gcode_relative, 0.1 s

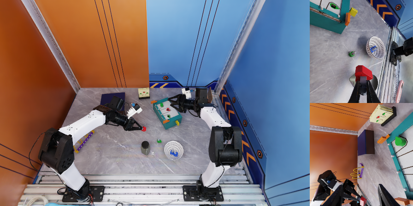R 438 -160 219, 40 86 -30, 3 -35 -94, 53. L 297 27 165, -6 -81 -59, -75 -36 56, 9. Camera -134 -58 879, 65 0 -76, 0 -100 0

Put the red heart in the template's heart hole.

T1 G91 G1 X-3.6 Y-1.9 Z-0.4 A1.3 B0.8 C-0.6 S53.8
T2 G91 G1 X8.6 Y-5.6 Z3.2 A-2.5 B-0.1 C-0.1 S0.0
